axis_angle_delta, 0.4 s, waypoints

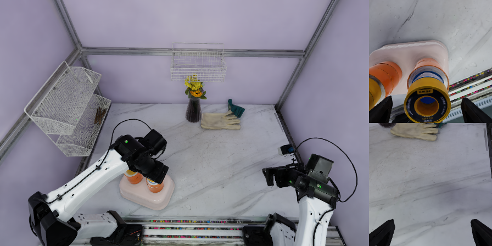R 207 -333 191, 69 12 -71, 17 -99 0, 95. L 186 162 195, 19 -9 -98, -42 -91 0, 84. Camera -139 36 880, 65 0 -76, 1 -100 0

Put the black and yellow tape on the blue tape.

right position: 0.0 0.0 0.0; rotation: 0.22 -0.69 0.69 0.1; gripper: 9.6
left position: 0.6 1.5 6.6; rotation: -0.28 -0.73 0.63 3.0; gripper: 8.4
